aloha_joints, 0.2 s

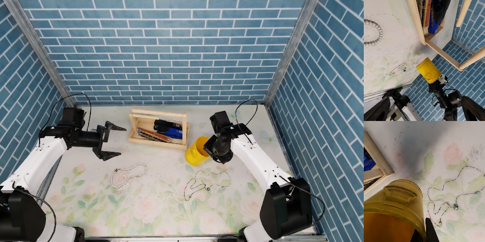R joints 17 87 74 -58 -5 59, 315 -193 150, 27 17 -95, -62 -72 -31, 5. L joints -1 85 72 -48 50 -68, 335 171 221, 29 -77 -56, 68 -25 69, 92. Camera -123 -66 884, 65 -1 -76, -1 -100 0
[-0.009, 1.489, 1.256, -0.834, 0.879, -1.191, 0.99, 0.297, 1.525, 1.286, -1.016, -0.080, 1.037, 0.06]

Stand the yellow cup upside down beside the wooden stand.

[-0.014, 1.492, 1.265, -0.846, 0.885, -1.193, 1.00, 0.542, 1.411, 1.169, -0.675, -0.036, 1.350, 0.00]
